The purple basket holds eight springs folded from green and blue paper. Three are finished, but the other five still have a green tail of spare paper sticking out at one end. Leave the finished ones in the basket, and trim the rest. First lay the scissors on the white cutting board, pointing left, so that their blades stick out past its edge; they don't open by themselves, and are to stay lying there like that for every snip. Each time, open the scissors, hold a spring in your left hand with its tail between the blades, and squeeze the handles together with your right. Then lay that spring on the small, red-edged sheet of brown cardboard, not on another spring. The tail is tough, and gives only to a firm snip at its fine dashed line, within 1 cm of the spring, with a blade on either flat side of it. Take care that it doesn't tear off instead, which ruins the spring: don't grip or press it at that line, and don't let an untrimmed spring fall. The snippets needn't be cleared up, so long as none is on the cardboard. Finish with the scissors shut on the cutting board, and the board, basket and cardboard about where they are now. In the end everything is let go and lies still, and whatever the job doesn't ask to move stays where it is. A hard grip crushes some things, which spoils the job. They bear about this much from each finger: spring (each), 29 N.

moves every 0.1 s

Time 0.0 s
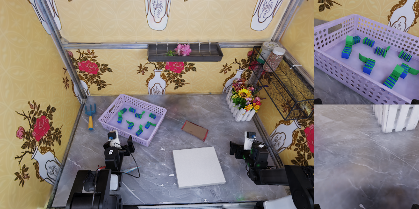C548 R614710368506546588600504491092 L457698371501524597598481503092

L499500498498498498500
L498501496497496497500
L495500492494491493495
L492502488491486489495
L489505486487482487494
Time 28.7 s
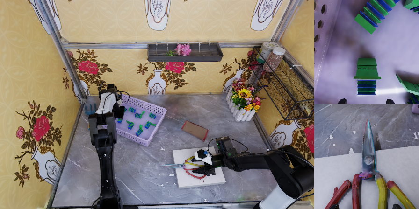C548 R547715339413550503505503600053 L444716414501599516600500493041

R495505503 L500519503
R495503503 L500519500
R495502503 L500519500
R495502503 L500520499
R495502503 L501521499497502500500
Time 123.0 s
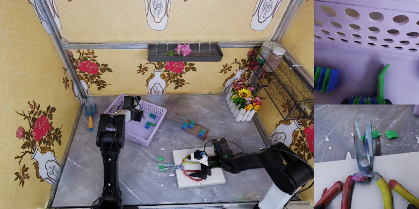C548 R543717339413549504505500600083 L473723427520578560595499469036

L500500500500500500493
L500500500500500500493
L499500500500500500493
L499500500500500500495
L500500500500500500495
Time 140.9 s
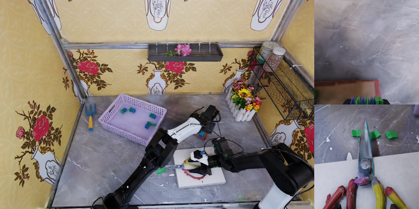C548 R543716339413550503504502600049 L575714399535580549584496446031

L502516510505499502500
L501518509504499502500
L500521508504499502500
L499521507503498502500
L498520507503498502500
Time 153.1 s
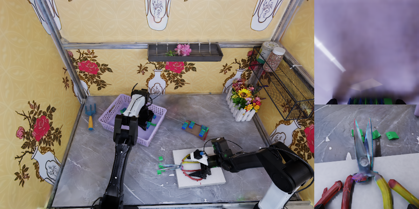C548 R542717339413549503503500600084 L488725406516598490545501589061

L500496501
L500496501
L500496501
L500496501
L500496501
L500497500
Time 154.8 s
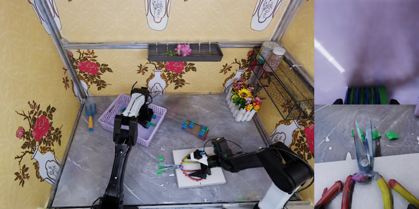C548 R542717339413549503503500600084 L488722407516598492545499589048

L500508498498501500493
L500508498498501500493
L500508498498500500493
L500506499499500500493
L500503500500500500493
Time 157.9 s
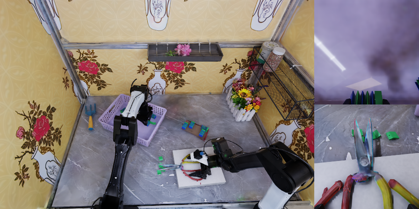C548 R542717339413549503503500600084 L488717406516598492545500589031

L500475502505500499500
L501477502504500499500
L501482502503500499500
L500490501
hold
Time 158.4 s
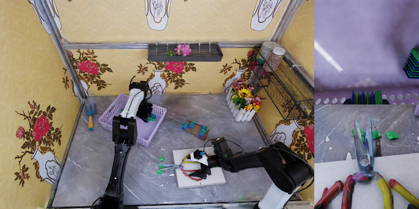C548 R542717339413549503503500600084 L488710407517598496545496589031

L500502498
L500503499
L500502500
L500502501
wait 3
L500491500503501500500
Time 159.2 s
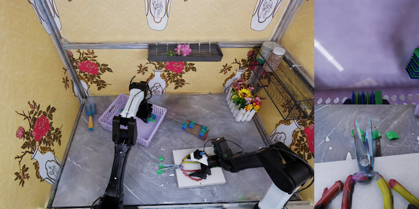C548 R542717339413549503503500600084 L488710407517598495546497589031

L500481499505502499500
L500460495510505499500
L502442495515508498500
L502444490517513498500
L503454487517517498500
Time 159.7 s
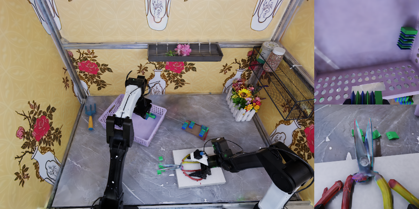C548 R542717339413549503503500600084 L487693401519598505552486584031

L503476484517519499500
L505490487518521499500
L506497491521521498500
L507495497524521497500
L508493499527521496500
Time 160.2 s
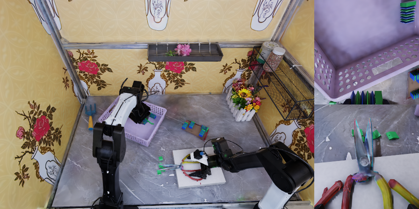C548 R542717339413549503503500600084 L486689389522596517570473566031

L509492500528521496500
L510492500528522496500
L510491500527522496500
L510491500527522495500
L509490499527522495500
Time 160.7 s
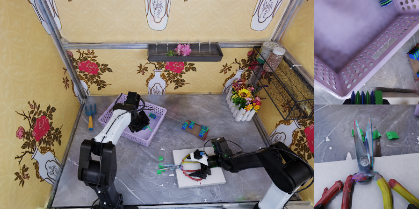C548 R542717339413549503503500600084 L488689380533588533582456537031

L509490497527522495500
L508489498528521496500
L507489497528521496500
L508489496528521496500
L508489496527522495500
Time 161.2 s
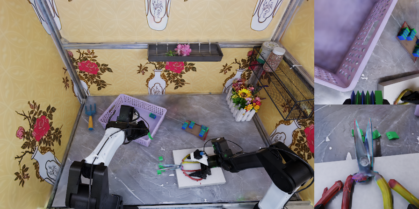C548 R542717339413549503503500600084 L489689372546577545585447505031

L508489495527522495500
L508489494528522495500
L509490492528523496500
L509491491528523496500
L509493491528523496500
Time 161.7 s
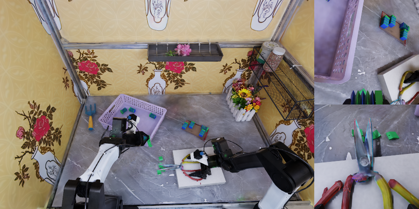C548 R542717339413549503503500600084 L489690364560563549579446472031

L509498489528523495500
L509502487529524495500
L509506487529524495500
L509507486530524495500
L509508486531524495500
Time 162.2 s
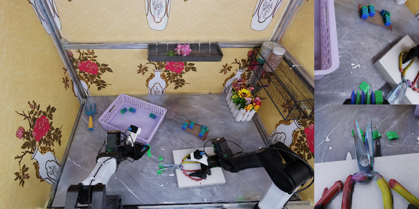C548 R542717339413549503503500600084 L490698355575548546566453442031

L508510485531524495500
L507512484531524495500
L507511483531524495500
L507511482532524495500
L507509482531523496500
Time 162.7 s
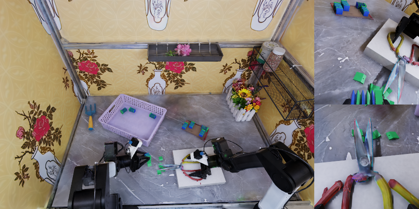C548 R542717339413549503503500600084 L491708347587535536547467418031

L505504487526518496500
L505502488524517496500
L505503488521515496500
L505505488517514496500
L504502491514511496500
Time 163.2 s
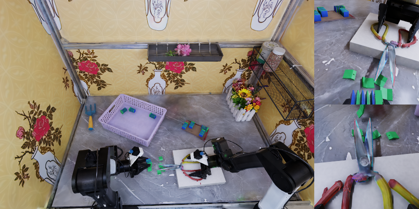C548 R542717339413549503503500600084 L493712342592528526531485406031

L505499495511510496500
L507498496508509496500
L509499496506508496500
L509499496504507496500
L510498496502507496500
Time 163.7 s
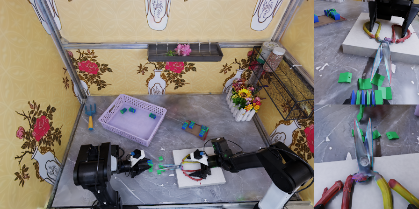C548 R542717339413549503503500600084 L494713341594527521523493403031

L509498498502506496500
L507497500501505496500
L505497500500503496500
L503497500500502496500
L503497499500502496500
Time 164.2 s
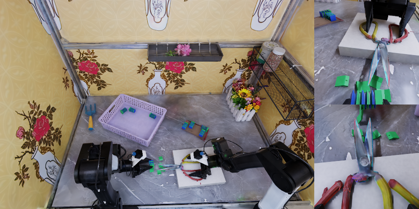C548 R542717339413549503503500600084 L496713341595527518520494402031

L503497499500502496500
L503497500500502496500
L502497500500502496500
L501497500500501497500
L501497501
hold
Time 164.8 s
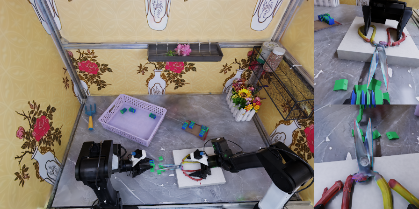C548 R542717339413549503503500600084 L496712341596523517518494402031

hold
hold
hold
hold
hold
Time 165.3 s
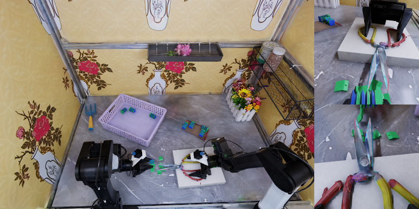C548 R542717339413549503503500600084 L497712341596523517518494402031

hold
hold
hold
L501502500
L502502500500501501500
R500500500500500500488 L506503501499502501500
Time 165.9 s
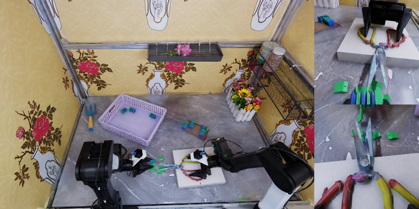C548 R542717339413549503503500600084 L497712341596523516518494402031

R500500500500500500488 L508505502499503501500
R500500500500500500485 L509505504499503502500
R500500500500500500491 L509504506499502503500
R500500501500500500492 L509502508500502503500
L510502508500502504500
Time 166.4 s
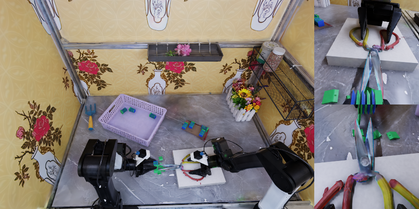C548 R542717339413549502503500600062 L502713340597523509511492401031

L509503509500501504500
L509504508499501504500
L509505508499501504500
L509504508500501504500
L506504508500500504500
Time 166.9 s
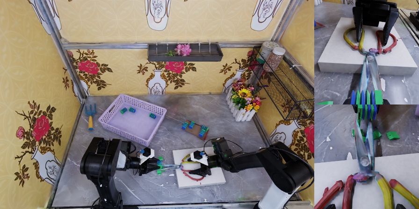C548 R542717339413549502503500600061 L506713340597525503506490401031

L505504508500500504500
L506504508500500504500
L506505507500500504500
L505505506500500504500
L504505507500499503500
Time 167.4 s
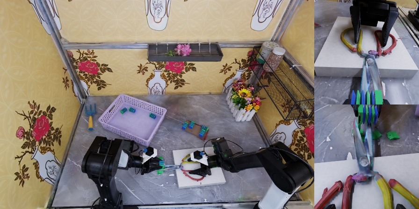C548 R542717339413549502503500600061 L509713340597526501504489401031

L502504507501499503500
L500504507501498503500
L499503507501498503500
L499503507501498503500
L499503507501499503500
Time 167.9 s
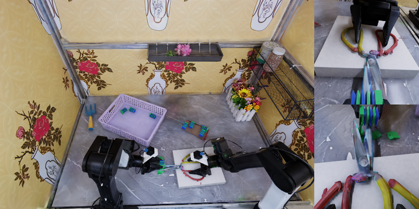C548 R542717339413549502503501600061 L509713341596527501504489401031

L500502505
L499502503
L499503499
L500502499
hold
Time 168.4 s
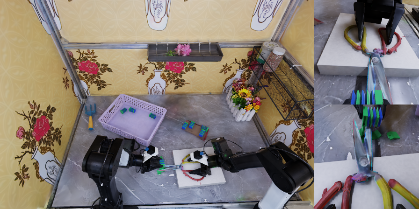C548 R542717339413549502503501600061 L509714342596529502505488401031

hold
hold
hold
R500500500500500500468
R500500500500500500468
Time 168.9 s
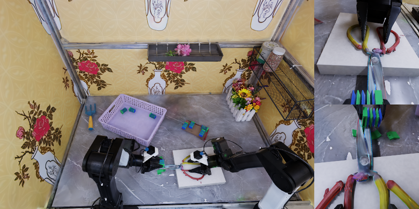C548 R543717339413549502503501600045 L509714342596530502505489401031

R500500499500500500483
R500501500499500500484 L501498499
R500501499499500500485 L501498499
R499501499499500500486 L502498498
R499501499500500500492 L501498498
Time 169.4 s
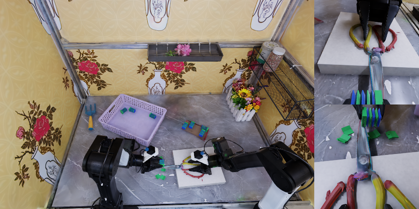C548 R543717340413549502503501600037 L509714342595530502505489401031

R499501499500500500492
R500501499500500500492
R500501499500500500514
R500501499500500500514
R500501499500501499510
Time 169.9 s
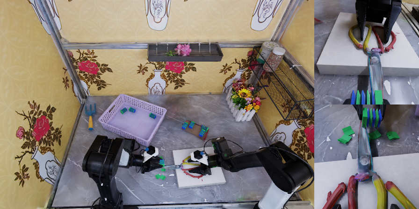C548 R543717339413549502503501600050 L509714342596530501505489401031

hold
hold
hold
R502501499500500499484
R502501499499500499484
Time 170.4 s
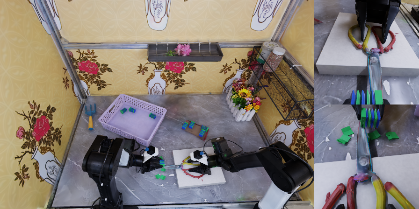C548 R542717340413549502503500600041 L509714342596529501505489401031

R502500499499500500491
hold
hold
hold
R500500499500500500506
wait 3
L500494500
L500489500
L503478503502500501500
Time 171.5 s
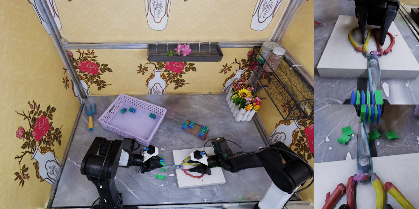C548 R542717340413549503503500600038 L509711342596529501504490401031

L506472506502501503500
L514474516505503508500
L521483522506504514500
R500500500500500500514 L525497527508504520500
L525507529509504524500
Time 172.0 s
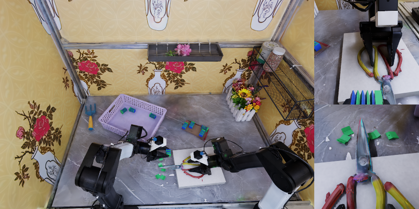C548 R542717339413549503503501600046 L518698350593536498496505400031

R501499500500500500507 L524516531510503525500
R502497501 L522524533511503526500
R503496501 L521528532512503527500
R504494501 L521527534513504527500
R503494502 L521525535514504527500
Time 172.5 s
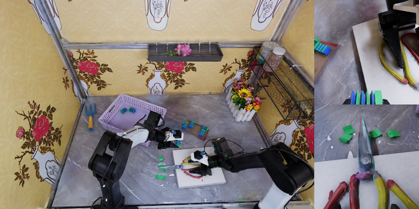C548 R543717339413550502503502600050 L530700361583556499485519403031

R502494502 L520525535514504527500
R500495503 L519526535515504527500
R499495503 L518526534515504527500
R499495503 L508524524510502521500
R499495503 L507524524510502521500
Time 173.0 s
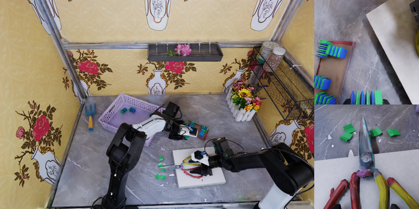C548 R544717339414550502503502600050 L543703374565575506469534411031

R499494503 L510523527511503523500
R499495503 L508520525509502519500
R498495503 L511521525510503520500
R498495503 L510523525511503522500
R498495503 L507521523509502518500
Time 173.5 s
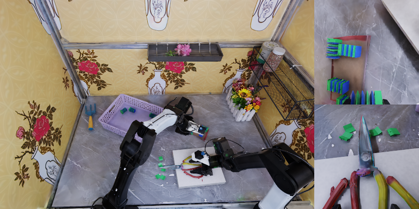C548 R544717339414550502504503600050 L551705384552584514457540419031

R498496502 L509523523510502520500
R498496502 L508523523510503522500
R498496502 L507520524509502519500
R498496502 L504523519508502518500
R498496502 L499525515506501519500
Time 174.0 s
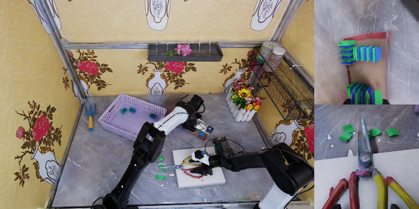C548 R544717339414550502504502600050 L558707392540589522446542428031

R498497501 L501523518507501517500
R499498501 L498523513505500515500
R499498500 L493527505502500514500
L491528503501499512500
L492527504500498510500
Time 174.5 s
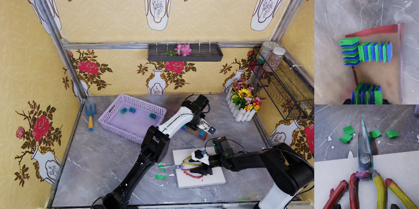C548 R544716339413550502503502600050 L561710396532591526440541432031

L493527504500498508500
L495524505501498507500
L495524503501498507500
L495526503500498506500
L496525503500498506500
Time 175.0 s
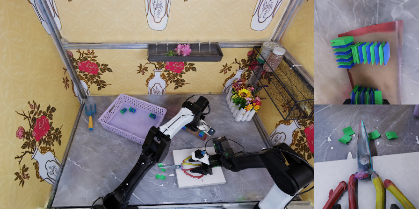C548 R544716339413549502503501600050 L560713397529592526438539431031

L496523503500498505500
L496520503501498505500
L496516503501498504500
L496516503501498504500
L496516504501498504500
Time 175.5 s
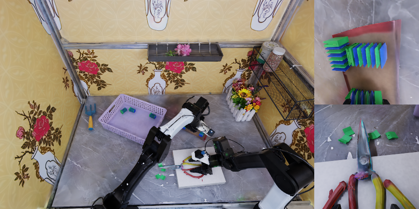C548 R544716339413549502503501600050 L560715397527593526438537431031

L497514503501499504500
L498513502501499503500
L499508501
hold
L500497501
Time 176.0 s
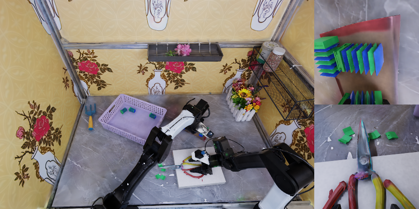C548 R544716339413549502503501600050 L559719397524593527437536431031

L500497501
L500497500
L500497500
L500497500
L500497500
L500497500
L500497500
L500497500
L500497500
L500497500
L500497499
L500497499
L500497499
L500498499
L500498499
L500499499
L501499500
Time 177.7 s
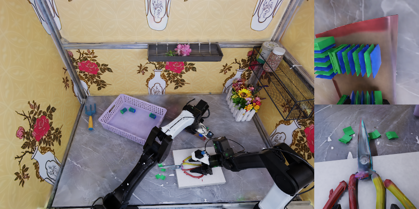C548 R544716339413549502503501600050 L559721397523594526437535431031

L502500500500500500500
L504500500
L504501500500500500500
L503504499
L503504499
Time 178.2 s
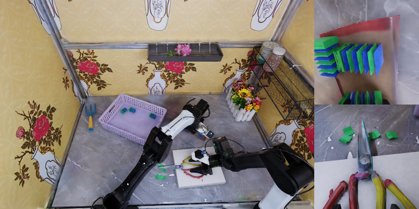C548 R544716339413549502503501600050 L559719397524593527437536431031

L501508498
L501509499498500501526
L501509499498500501526
L501509499499500501516
L499514497
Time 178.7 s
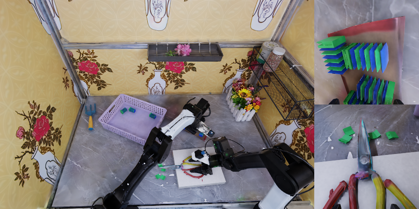C548 R544716339413549502503501600050 L560718397524593528437537431056

L498515497497500502500
L500512498
R500496500 L500500499500500500500
R500493501 L500486499
R502483500 L500469499503500497500
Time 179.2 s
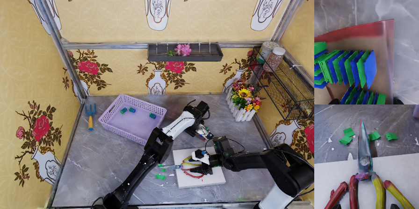C548 R544715339413549502503501600050 L559723396522594525436533430056

R504477500 L499454499504500495500
R511469501 L491439496505500495500
R517466503 L485426495506500494500
R519471501 L478425493506500494500
R516479497497498499500 L473432494505500494500
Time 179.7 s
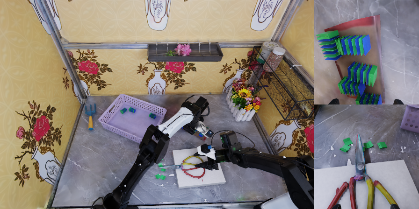C548 R549702341413549506505498600050 L554708392523594526437535431056

R514485494496497499500 L468443495504501496500
R509490495496497499500 L475458500504501497500
R506491496497498500500 L477462498504501497500
R502493498 L478464495504502497500
R501493499 L478462493504502497500
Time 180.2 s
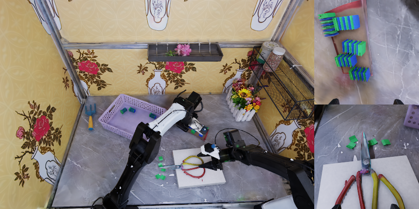C548 R552701339414551502504502600050 L544699389523594525438534430056

R501493502 L480458497505502496500
R500492503 L484461499505502496500
R500492504 L486469498504502497500
R499492504 L487475496503502499500
R499493503 L487477496
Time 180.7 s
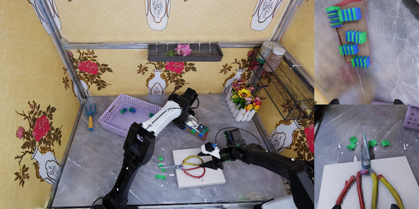C548 R552699339414550502503502600050 L541692389525593527438537431056

R500497501 L487476496
L486474497503501498500
L486473496503501498500
L487473497503501498500
L489476497503501498500
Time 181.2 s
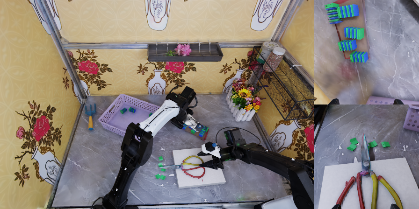C548 R552699339413549502503502600050 L538690388525593527438537431056

L491480497503501498500
L492482498502501498500
L494481498503501498500
L494480500503501498500
L494480500503501498500
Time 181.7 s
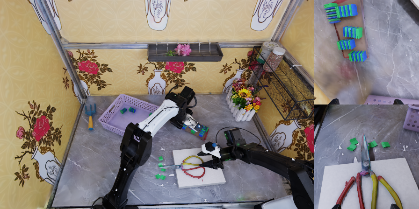C548 R552699339413549502503502600050 L537689387525593527438537431057

L495482500503501498500
L497487500
L500495499
hold
L500505500
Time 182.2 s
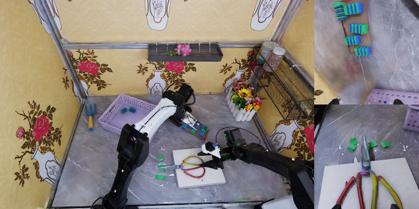C548 R552699339413549502503502600050 L536684387527592530438540432057

L500505500
L501505500
L501504500
L500504500
L501504500
L501503500
L501502501
L501502501
L501502501
L501501501
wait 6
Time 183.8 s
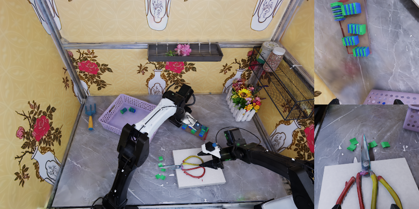C548 R552699339413549502503502600050 L536685387527592529438539432057

hold
hold
hold
L501498501
hold
hold
